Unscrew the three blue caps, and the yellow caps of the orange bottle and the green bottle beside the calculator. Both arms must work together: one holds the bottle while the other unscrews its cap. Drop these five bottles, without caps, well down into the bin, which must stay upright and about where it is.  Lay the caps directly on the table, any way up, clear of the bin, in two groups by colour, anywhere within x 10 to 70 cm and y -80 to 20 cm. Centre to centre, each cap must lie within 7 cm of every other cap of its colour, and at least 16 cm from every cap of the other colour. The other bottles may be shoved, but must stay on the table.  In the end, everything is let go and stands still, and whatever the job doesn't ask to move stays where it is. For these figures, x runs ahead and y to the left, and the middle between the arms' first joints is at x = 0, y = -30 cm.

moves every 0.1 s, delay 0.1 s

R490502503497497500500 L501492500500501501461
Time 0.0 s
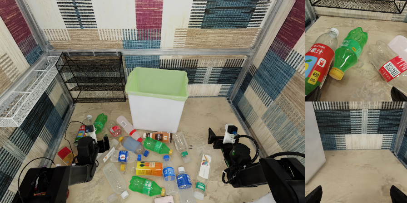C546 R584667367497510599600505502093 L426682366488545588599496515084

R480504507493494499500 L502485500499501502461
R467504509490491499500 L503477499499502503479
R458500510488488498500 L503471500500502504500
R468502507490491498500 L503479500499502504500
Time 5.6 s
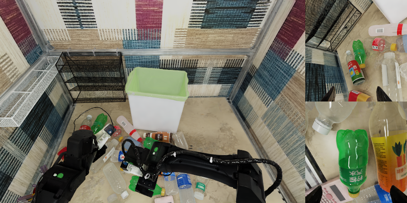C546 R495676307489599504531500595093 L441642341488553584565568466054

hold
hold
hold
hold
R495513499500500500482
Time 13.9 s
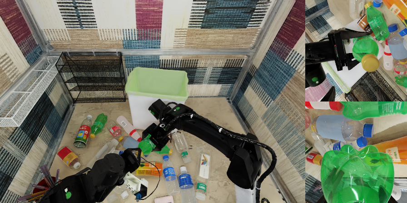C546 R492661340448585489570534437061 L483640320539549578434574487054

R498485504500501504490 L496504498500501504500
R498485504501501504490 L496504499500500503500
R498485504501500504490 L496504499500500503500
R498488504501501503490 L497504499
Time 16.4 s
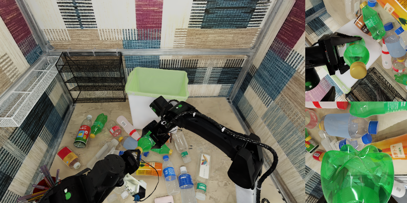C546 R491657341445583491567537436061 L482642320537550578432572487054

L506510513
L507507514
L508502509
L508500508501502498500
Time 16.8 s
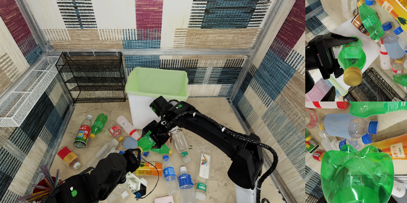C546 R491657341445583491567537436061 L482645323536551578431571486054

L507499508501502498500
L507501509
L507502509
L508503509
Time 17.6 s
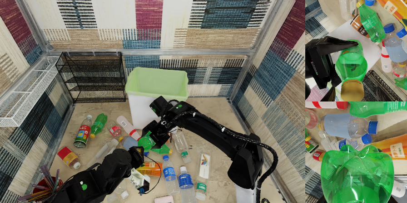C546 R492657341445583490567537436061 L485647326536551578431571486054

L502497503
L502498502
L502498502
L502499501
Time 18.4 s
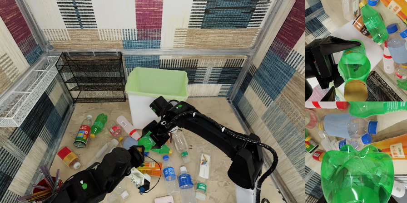C546 R492657341445583490567537436061 L485647327538550578431572487036

L500500500500500500464
L500499500500500500472
L500500500500500500472
L499500500500500500472
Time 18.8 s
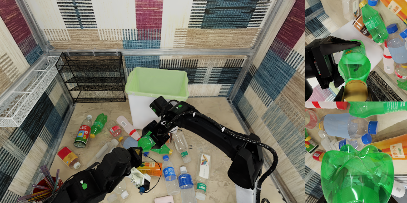C546 R492657341445583490567537436061 L485647327538550578431572487029

L500499500490488482490
L499499500480476464490
L499499500472466448490
L499499500468461440490
L499499500465458436490
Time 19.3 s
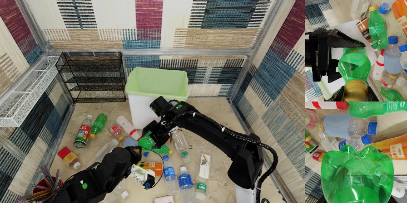C546 R492657341446583491567537436061 L486647327538551577468585459029

L499499500464456434490
L499499500464456433490
L499498500464455433490
L499498500464455433490
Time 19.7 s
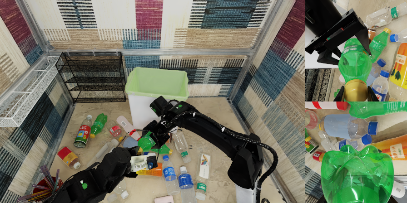C546 R492657341445583491567537436061 L487647327538553576540564435029

L500498501464455433490
L500498500464455433490
R498500498 L500498500464455433490
R497499497 L499498500474467451490
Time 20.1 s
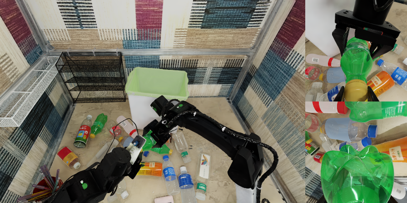C546 R493657342446584492567537435061 L487646327540553575588501452029

R497499497 L499498501484479470490
R498499497 L499499501492489485490
R498499497 L499498500496494492490
R498499497 L499498500498496496490
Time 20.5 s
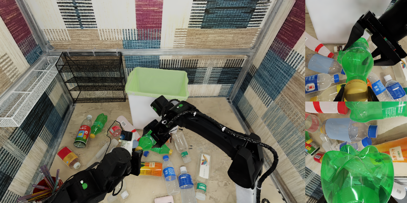C546 R493657342446584492567537435061 L487646327541553574591474468029

R498499497 L499499501499497498490
R498499497
R498499497
R498500497
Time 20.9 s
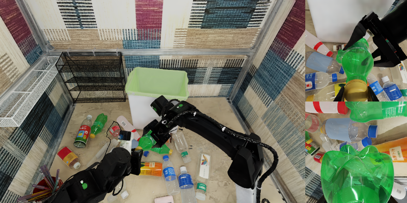C546 R493657342446584492567537435061 L487645327541553574591471470029

R498499497 L498498501
R498499497 L498498501
R498500497 L498498501
R498500498 L498499501
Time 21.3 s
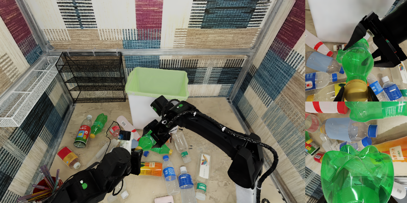C546 R492657342446584492566537435061 L487645327541553574591471471029

R499500498 L499499501
R499500498
R499500498
hold
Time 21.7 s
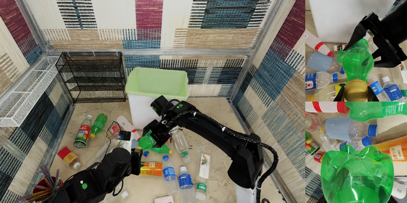C546 R492657342446583492566537435061 L487645327540553575591472471029

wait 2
R500501501 L495493492
R501503503 L490487483
R503504505 L486485478
R507507512 L485485477
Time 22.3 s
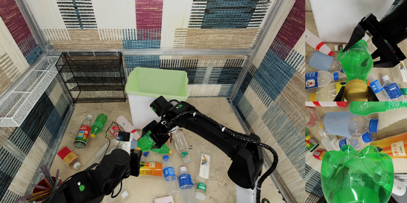C546 R490656339443581487567537436061 L485643324540552575591472470029

R511502521507504497490 L490495484499501503490
R512497527512506496490 L496508489497504507490
R512486534518510497490 L501521490495508513490
R512475540524512497490 L505529489493512517490
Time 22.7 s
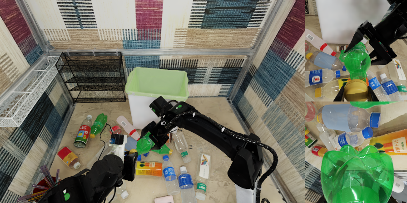C546 R490656339443581488568538437061 L482640321539552576592475470029

R512461544529515499490 L507530486493516518490
R513452545532517500490 L508529484492518518490
R512459542527516500490 L507521485493516512490
R514458543526518501490 L507521485493516512490
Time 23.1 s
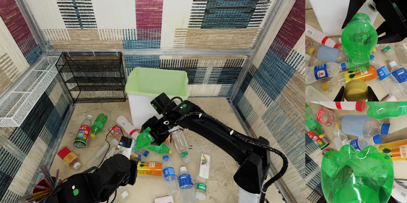C546 R490646343441580507564552443061 L484648319536563569592489462029

R515457544526520502490 L507521484493517512490
R516461541523519502490 L507519484493515511490
R518453540524520503490 L506519483492516511490
R520449540525521504490 L505520483492516511490
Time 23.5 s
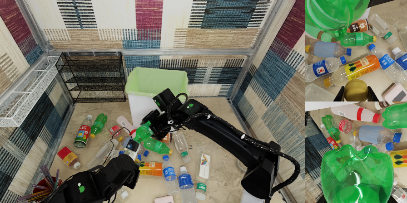C546 R491638347440576523558562447061 L485654317535570562588498453029

R519453538523520504490 L505518483492515510490
R521447537524521506490 L504520482492516510490
R523443537524522507490 L503519481491516510490
R523445535523522507490 L503518482491515509490
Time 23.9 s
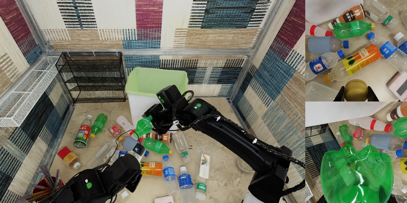C546 R492628350439569539550572452061 L486659314533577555582505443029

R526442534523523507490 L503519480491516510490
R527440532523524508490 L502519479490517510490
R528441531522524509490 L502517480490516509490
R530438536522525510490 L501519479489517509490
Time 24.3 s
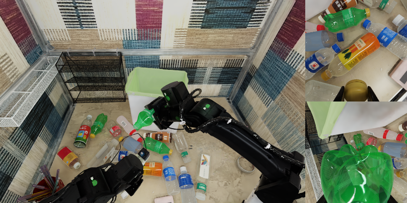C546 R495617353440559554542580458061 L486664311530584546574510434029

R532436541521526512490 L500520476488518510490
R529446540518523510490 L500517478490516508490
R528455548516523509490 L499516477489516508490
R527462556515523508490 L499516477488517508490
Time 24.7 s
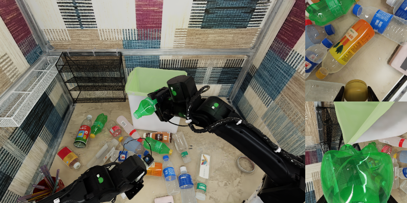C546 R497605357441548565532588464061 L485669307526589538564513425029

R526469558513522507490 L498515478489515507490
R524482564511522505490 L499515477488515507490
R523491565509520503490 L498515478488514506490
R523492569509520503490 L498516477487515506490
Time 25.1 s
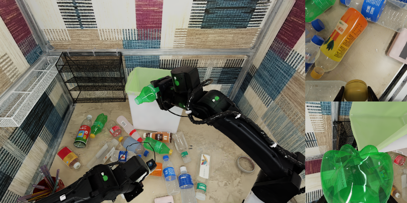C546 R498600369445540573524592467061 L485673304523593529554512417029

R523491557508518503490 L499512480489512504490
R525491556508518503490 L502514483489511504490
R528491557509517503490 L505518487489511504490
R530491564509518503490 L507522488488512505490
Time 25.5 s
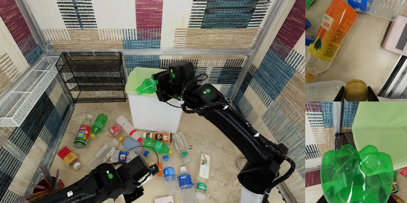C546 R499600381449537578520593468061 L485678301519596521545510411029

R529495556508517502490 L507516490490510502490
R530499555508516501490 L511519493490509500490
R531500553508516501490 L514524497491508499490
R532497555509516502490 L516529498490508500490
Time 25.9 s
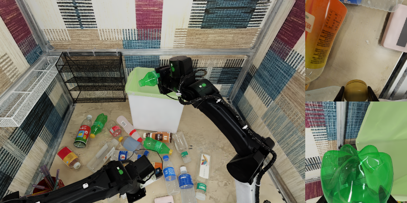C546 R502602393455536582517593468061 L487684302515598514538507408029

R530496549508515502490 L513525496491507499490
R532498545507514501490 L510522494492506498490
R530497539507513501490 L507520493493505497490
R529497535507512500490 L504522491493504498490
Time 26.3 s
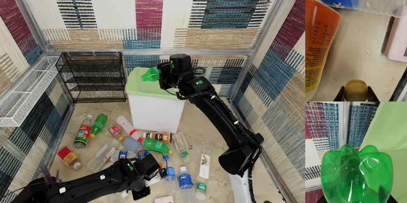C546 R504603402458533585514594470061 L492690304515598511533506406029

R529498533506512500490 L500523489492503499490
R528498532507512500490 L499520488492503500490
R527498530506512501490 L499517488492503499490
R526498527506512500490 L498513487493502499490
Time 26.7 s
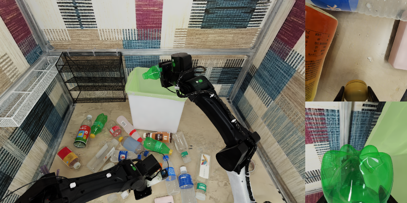C546 R506603406459532586513595471061 L493695305515598511532505405029

R525499527506512500490 L497514486492502500490
R526498528506512500490 L496515486492502500490
R527497529506512501490 L495517485492502500490
R528497528506512501490 L494516484492502500490
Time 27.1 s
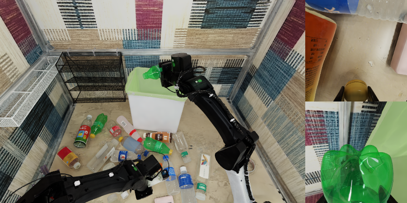C546 R507604408460531586513595471061 L493697305516598511531505405029

R527498525505512500490 L494512485492501500490
R525497523505511500490 L496509486492501500490
R524497522505511500490 L495508486492501500490
R524499521505511500490 L495508485492501500490
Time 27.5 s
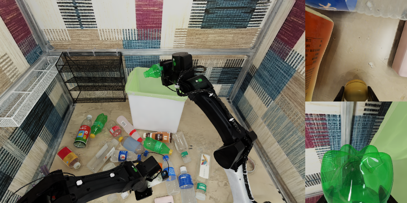C546 R507603409460530587512595472061 L493698305516598511531505405029

R524500521504511500490 L495508485492501500490
R522501519504511500490 L495507487493501500490
R517502514503509499490 L496504490495501500490
R509500507502506499490 L498502494497501500490
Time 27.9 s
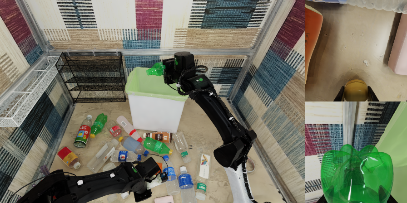C546 R512604414466528590510596474061 L492700302517598505531500405029

R504499503501503499490 L498501496
L498500498
L498500499
R500497498
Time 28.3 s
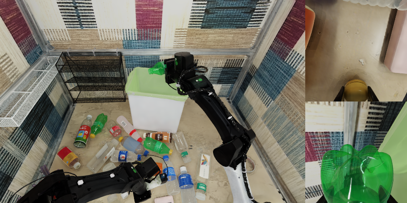C546 R513605415470527591510596474061 L492700301517598504530498405029

R500496497
R500497497
R500501498
R500501498
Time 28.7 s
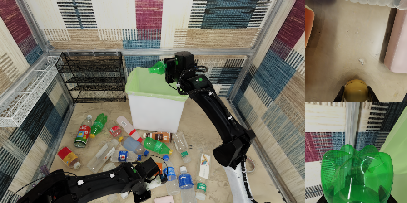C546 R513603415469527591510596475061 L492700301517598504530498405029

hold
hold
hold
hold
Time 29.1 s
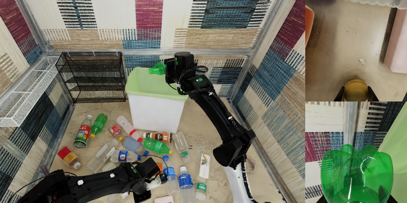C546 R514604415470528591510596474061 L492700301517598504530498405029

hold
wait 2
R500499500501500501533 L500500501500500500514
R500499500501500501533 L500500501500500500513
R500499500501500501528 L500500501500500500511
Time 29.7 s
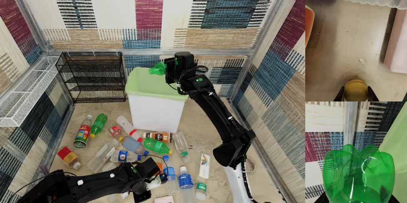C546 R513605415470528591511596474092 L492700301517598504530498405040

R500495499
R500492498
R501492498
R501494498
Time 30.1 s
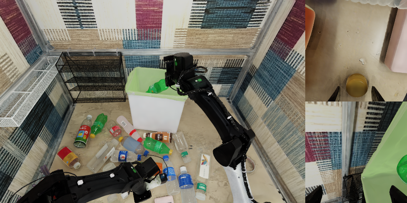C546 R513605415470528591510596474092 L492700301517598504530498405040

R501495497
R501495497
R501497498
hold
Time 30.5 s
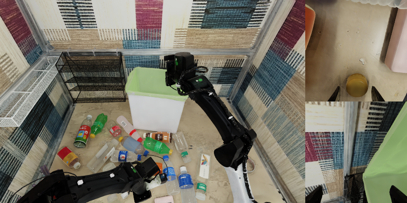C546 R514603415469526591510596475092 L492700301517598504530498405040

hold
R500502501
R500502501
R499502501
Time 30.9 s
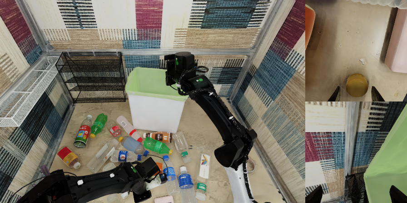C546 R514603415469526592509597476092 L492700301517598504530498405040

R499502500
R499502500
R500502501
R500502501
R500502501
hold
R500502501
R499504501
R499505501
R499506501
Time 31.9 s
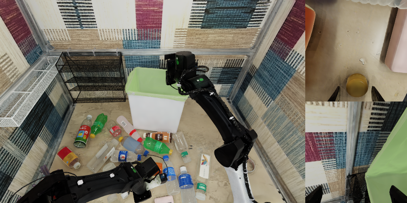C546 R514602415469525592509597476092 L492700301517598504530498405040

R499506501
R499506501
R499506501
R500506502
R499505501
R499503501
R499503501
